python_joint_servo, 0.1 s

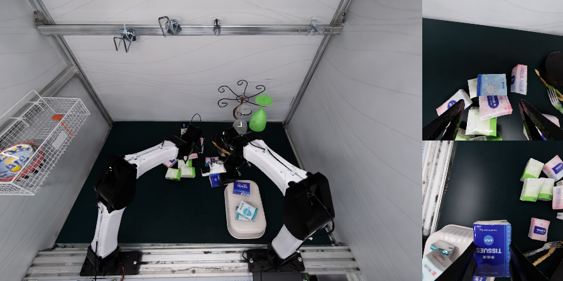R joints 25 98 81 -67 -25 -76, 272 -101 150, -10 42 -90, 98 21 -1, 43. L joints -37 125 100 -31 -29 -36, 486 52 103, 67 10 -74, 15 -99 0, 88. Camera -55 -60 793, 64 -1 -77, -2 -100 0
right.servo_j([0.428, 1.709, 1.415, -1.175, -0.435, -1.332])
right.gripper.move(0.043)
left.servo_j([-0.639, 2.185, 1.741, -0.539, -0.503, -0.632])
left.gripper.move(0.088)

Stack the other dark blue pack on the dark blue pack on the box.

right.servo_j([0.299, 1.576, 1.299, -1.192, -0.408, -1.309])
right.gripper.move(0.037)
left.gripper.move(0.089)
